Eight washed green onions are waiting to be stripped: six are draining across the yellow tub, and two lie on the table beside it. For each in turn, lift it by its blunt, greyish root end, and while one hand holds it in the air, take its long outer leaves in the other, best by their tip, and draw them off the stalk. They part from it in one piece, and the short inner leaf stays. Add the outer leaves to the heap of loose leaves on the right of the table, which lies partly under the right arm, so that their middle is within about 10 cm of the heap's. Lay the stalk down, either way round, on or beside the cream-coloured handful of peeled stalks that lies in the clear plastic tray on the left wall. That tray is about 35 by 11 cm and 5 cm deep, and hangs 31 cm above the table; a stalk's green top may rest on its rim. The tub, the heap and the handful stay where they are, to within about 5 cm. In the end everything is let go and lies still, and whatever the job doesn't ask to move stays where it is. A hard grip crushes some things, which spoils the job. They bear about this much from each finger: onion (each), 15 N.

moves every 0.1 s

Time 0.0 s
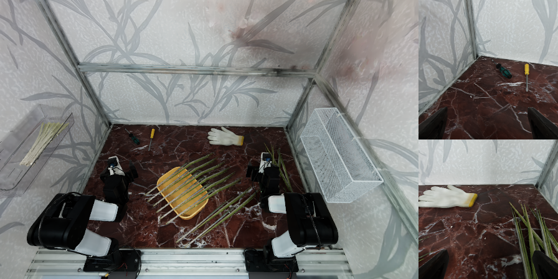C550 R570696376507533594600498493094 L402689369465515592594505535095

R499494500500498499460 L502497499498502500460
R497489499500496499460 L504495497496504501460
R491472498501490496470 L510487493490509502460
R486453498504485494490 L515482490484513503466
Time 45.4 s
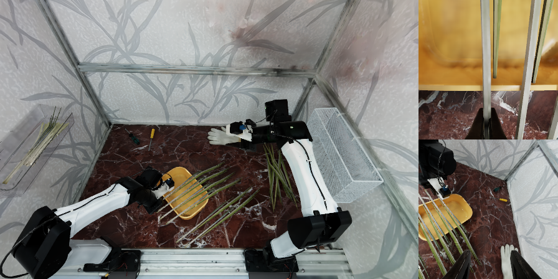C550 R520630363418549530506456589044 L449708328519597516565500424007

L503496504
L503490505503500498500
L502484506504501496500
L502466508507503492500
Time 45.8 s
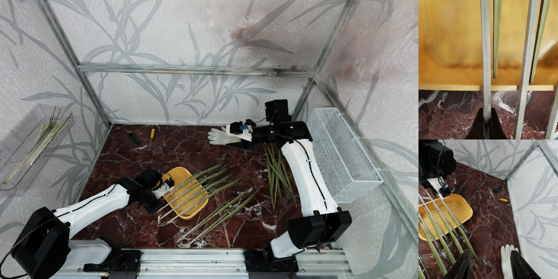C550 R520630363418549530506456590044 L450706328520596518565500424007

L503450509509505489500
L502431510513508484500
L501421508514511482500
L499416505514513480500
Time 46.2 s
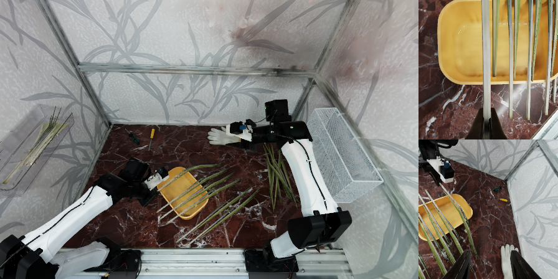C550 R520630363418549530506456590044 L450685333536588531563502422007

L499414503513515479500
L499415501513517477500
L500416499513518476500
L501422497513518476500
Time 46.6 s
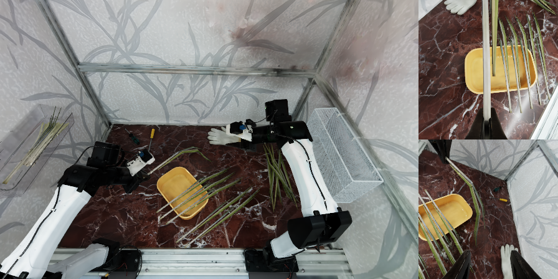C550 R520630363418549530506456589044 L446659337556573540557502418007

L503427496513518477500
L505441496510517480500
L505451495508516482500
L506464494506513486500
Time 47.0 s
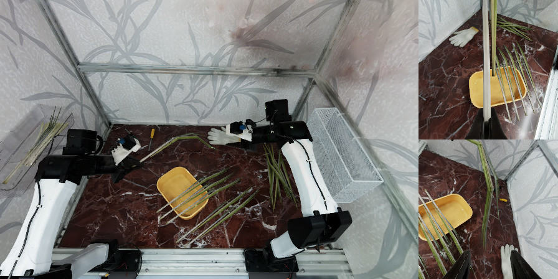C550 R520630363418549530506456589044 L444641339571557541548502412007

L505472494505510489500
L506482493504508492500
L504487495503506494500
L503491497503504496500
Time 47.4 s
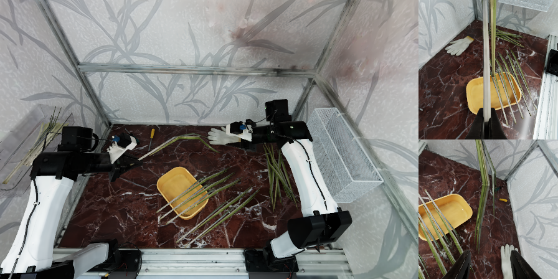C550 R520630363418549530506456589044 L445637337576552538544501410007

L502492498502503497500
L502492499503502497500
L501492499503502497500
L501494500502502497500
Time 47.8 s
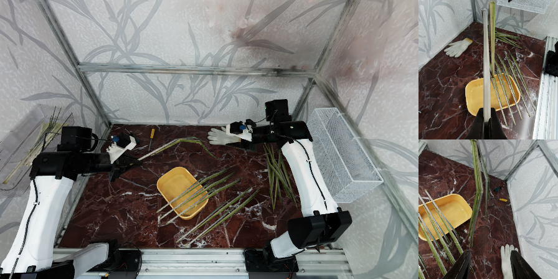C550 R520630363418549530506456589044 L445636337578551537542501409007

L501495500502502498500
L501497500
hold
hold
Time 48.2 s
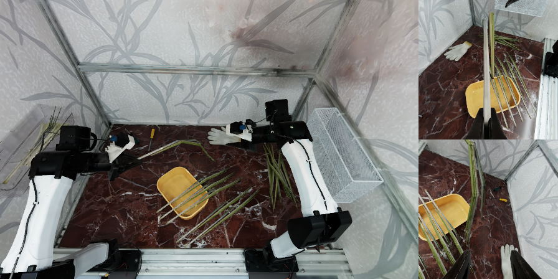C550 R520630363418549530506456589044 L446635337579549537541502409007

hold
hold
hold
hold
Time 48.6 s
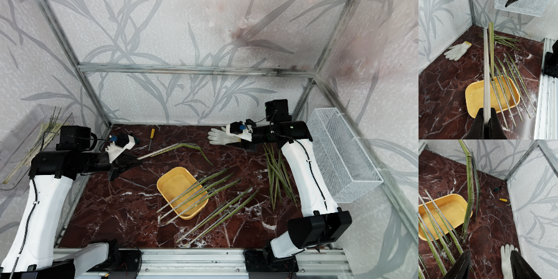C550 R520630363418549530506456589044 L446635337579549536541502409007

hold
hold
hold
hold
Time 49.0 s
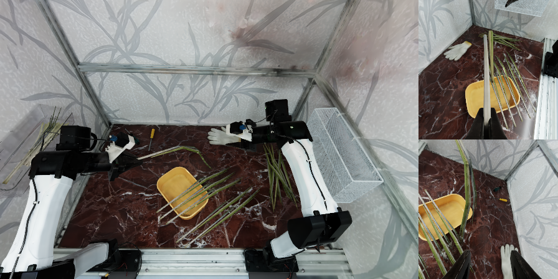C550 R520630363418549530506456589044 L446635337579549536541502409007

hold
hold
hold
hold
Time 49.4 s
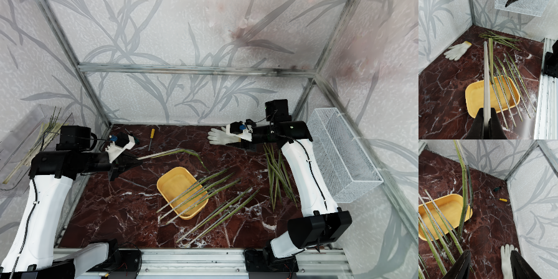C550 R520630363418549530506456589044 L446635337579549536541502409007

hold
hold
hold
hold
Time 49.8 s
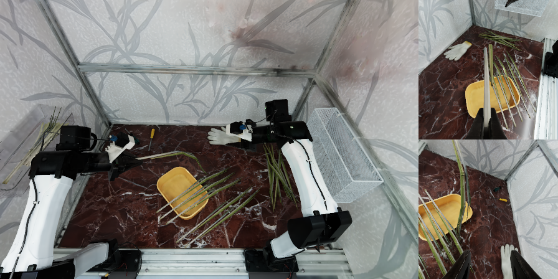C550 R520630363418549530506456589044 L446635337579549536541502409007

hold
hold
hold
hold
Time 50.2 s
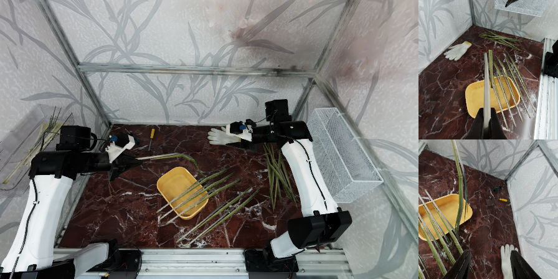C550 R520630363418549530506456589044 L446635337579549536541502409007

hold
hold
hold
hold
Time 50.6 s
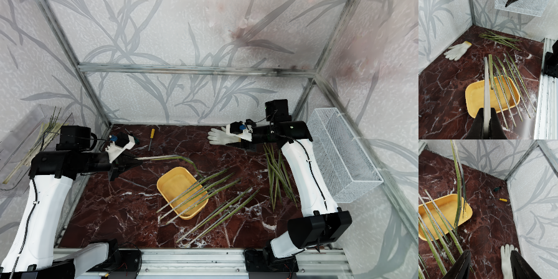C550 R520630363418549530506456589044 L446635337579549536541502409007

hold
hold
hold
hold
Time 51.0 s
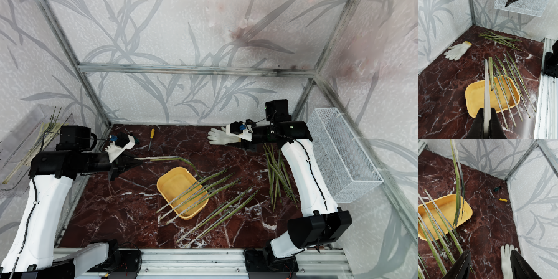C550 R520630363418549530506456589044 L446635337579549536541502409007

hold
hold
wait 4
L503505503500498500500
L506510506501497500500
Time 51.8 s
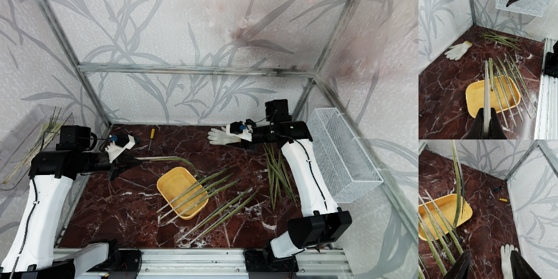C550 R520630363418549530506456589044 L446636338579549537542502409007

L515526513502494498500
L524538519502492497500
L533550530504487495500
L536553543507483494500
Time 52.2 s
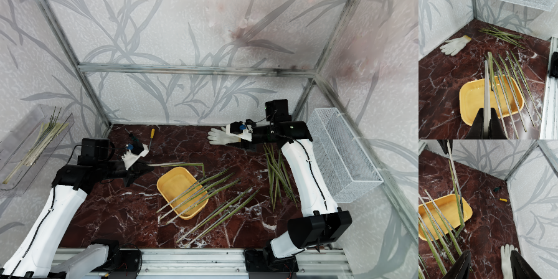C550 R520630363418549530506456589044 L454652340578550539546498411007

L536556550510479493500
L535553554512476493500
L518553541511477495500
L502555526509479498500
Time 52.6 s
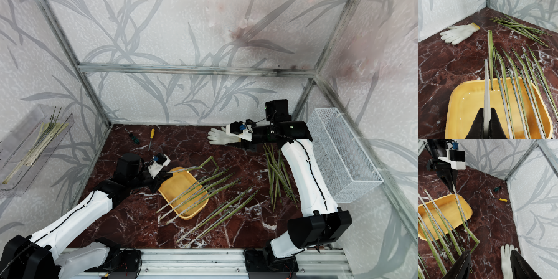C550 R520630363418549530506456589044 L464679348571551549559497419007

L477549501506484502500
L464545483502490506500
L459540472496495511500
L458538469492498516500
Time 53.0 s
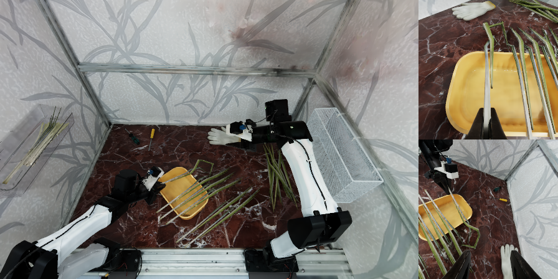C550 R520630363418549530506456589044 L454693343561556556568499427007

L470535472486501520500
L478537473480502523500
L485530478478502524500
L487520485480502523500
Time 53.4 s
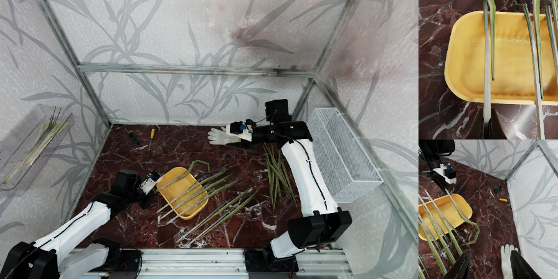C550 R520630363418549530506456589044 L448701338548576544568499427007

L489517485481502523500
L487518484481501523500
L487518483481501522500
L486516484482501521500
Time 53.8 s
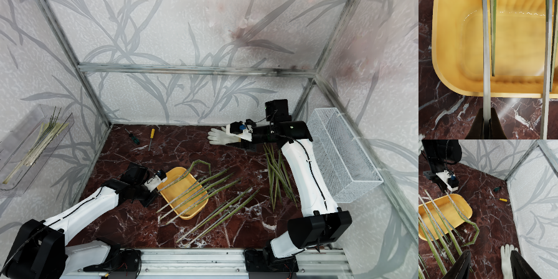C550 R520630363418549530506456589044 L446704337532590529567500426007

L488513485486500517500
L490509486489500513500
L492507488493500509500
L494505491496500506500
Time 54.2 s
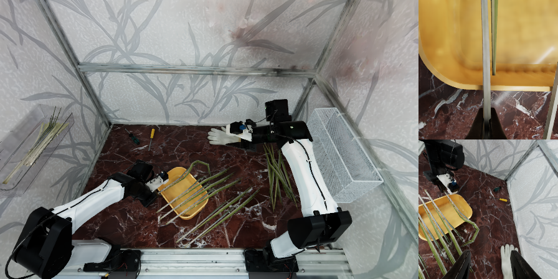C550 R520630363418549530506456589044 L444706335522595520567500426007

L496504493497500504515
L498503494498500503515
L499502495498500503509
L500502497
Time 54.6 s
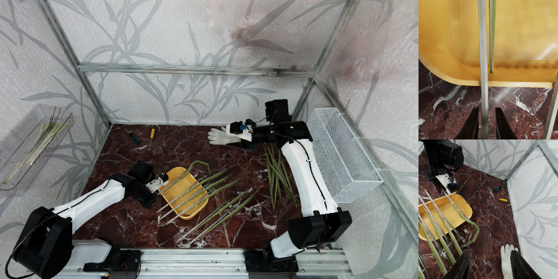C550 R520630363418549530506456589044 L444707334520596518567500426021

L499501498
hold
hold
hold
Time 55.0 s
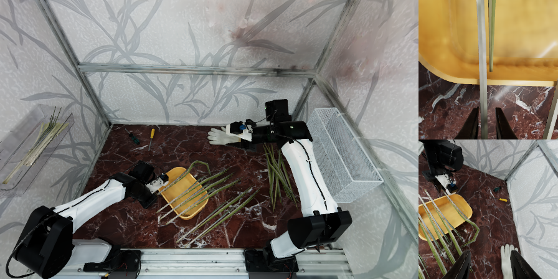C550 R520630363418549530506456589044 L443707333518597517567500426021

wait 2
L502500505501499499500
L502500509
L502500509
L502500507
L501500504
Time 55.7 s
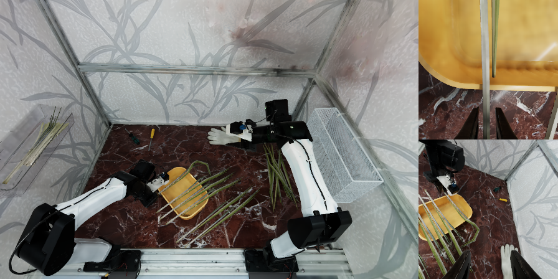C550 R520630363418549530506456589044 L444707334519597517567500426021

L501501503
L500501503501499499486
L501500503501499499486
L500501502501499500494
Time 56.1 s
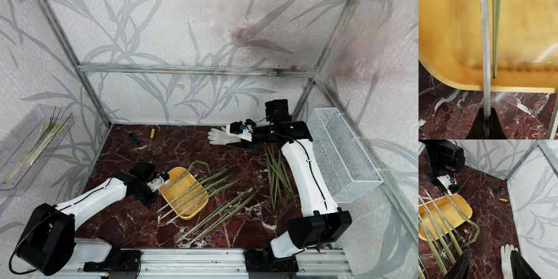C550 R520630363418549530506456589044 L444707335519596518568501426006

hold
hold
hold
L500496500501500499500
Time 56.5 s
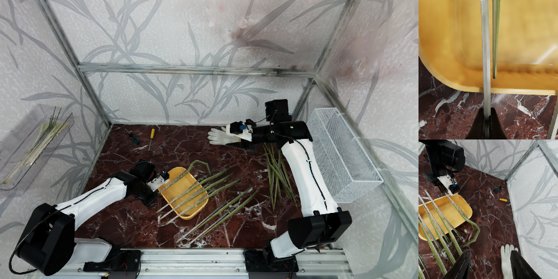C550 R520630363418549530506456589044 L444707335519596519568501427006

L500490500502500498500
L502472501505500494500
L504455502509500490500
L505432504514501485500
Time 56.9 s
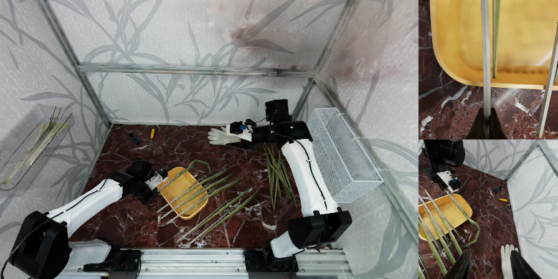C550 R520630363418549530506456589044 L444699336523594525569502428006

L507419503516503481500
L506413500515507479500
L507413496515511478500
L507415492514516477500
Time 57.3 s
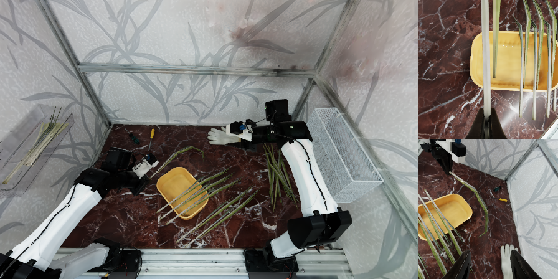C550 R520630363418549530506456589044 L444672340542580543569503428006

L508417488514521477500
L509422486514524478500
L511427485514526478500
L513440484511525481500
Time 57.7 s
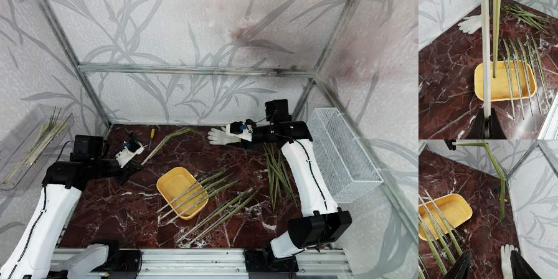C550 R520630363418549530506456589044 L443648341562563546558502419006

L513451484509523483500
L512465484507519486500
L510473485506515489500
L509482487504511492500
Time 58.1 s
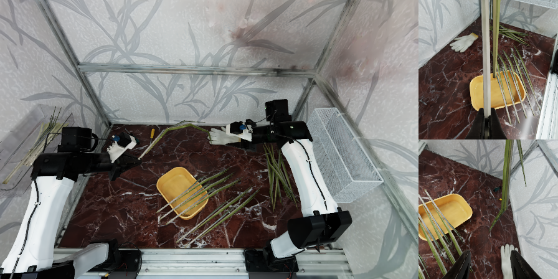C550 R520630363418549530506456589044 L444639339574554540547501412006

L508487490503509494500
L506491492502506495500
L505492493502505496500
L504492494503504497500
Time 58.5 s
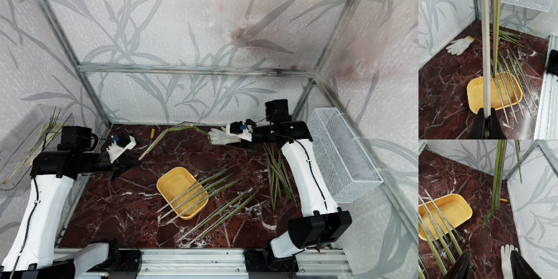C550 R520630363418549530506456589044 L444638338577552538544501410006

L504492494503504497500
L503493495502503497500
L502494496502502498500
L501496498
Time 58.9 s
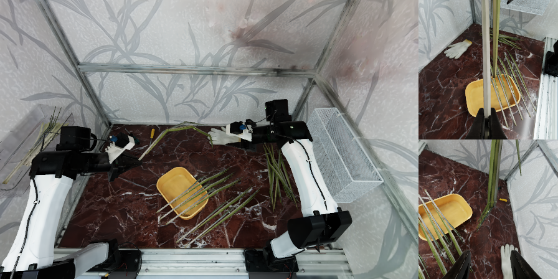C550 R520630363418549530506456589044 L445636337579550536541501409006

L501498499
hold
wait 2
R499502499498500502500
R497503499496501503500
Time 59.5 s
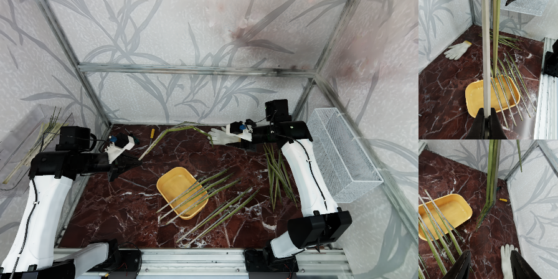C550 R520630363418549530506456590044 L445636337579549536541502409006

R494506498492503508500
R490510497488505513500
R486512494483507520500
R482506492482508525500
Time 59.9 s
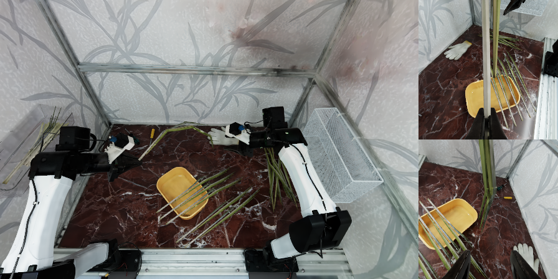C550 R519638363416546529517472595044 L445636337579549536541502409006

R475500493483508526500
R470497497485507526500
R466493503491505520500
R466493507496503514500
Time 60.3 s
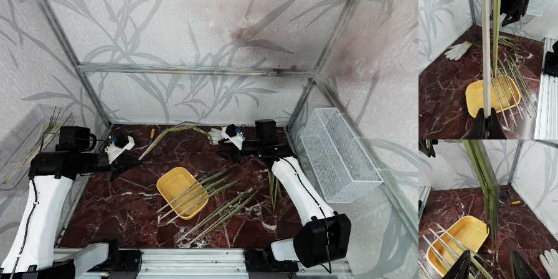C550 R511643362410534528528494596044 L445636337579549537541502409006

R473489508501502509500
R482493509502502506500
R491501509501503503500
R495505507
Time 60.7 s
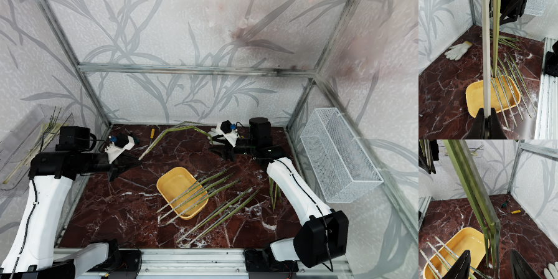C550 R506640364409528530529494595044 L445636337579549537541502409006

R497505504500501500462
R497504502500501500462
R497505502500500500482
R498504501
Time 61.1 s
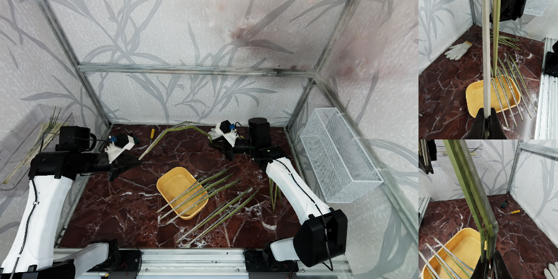C550 R505640364409528530530495595006 L445636337579549537541502409006

R499503501
hold
hold
hold
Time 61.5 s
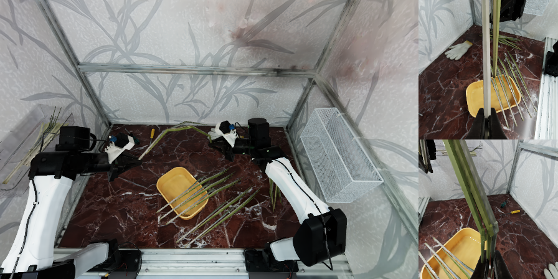C550 R505641364409527530530494595006 L445636337579549537541502409006

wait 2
R506499502500503499500 L497500500500499500500
R512498505501505498500 L494499500500497501500
R529494514502512494500 L485497500500493502500
R545489520502517491500 L477495501500490503500
